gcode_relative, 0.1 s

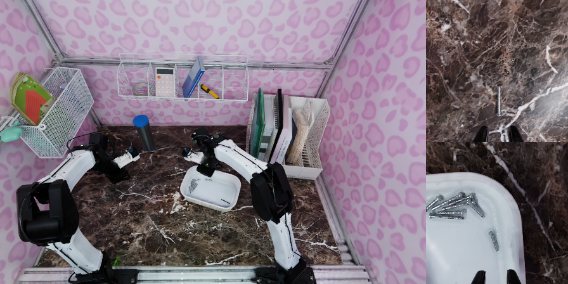R 386 -30 96, 19 15 -97, 90 -42 11, 18. L 361 304 94, 23 -26 -94, -73 -69 1, 19. Camera -107 -46 876, 64 -1 -77, -1 -100 1

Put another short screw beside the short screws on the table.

T1 G91 G1 X-0.1 Y-0.5 Z-8.6 A0.0 B-0.1 C1.4 S19.2
T2 G91 G1 X0.0 Y0.0 Z0.0 A0.0 B0.0 C0.0 S19.2
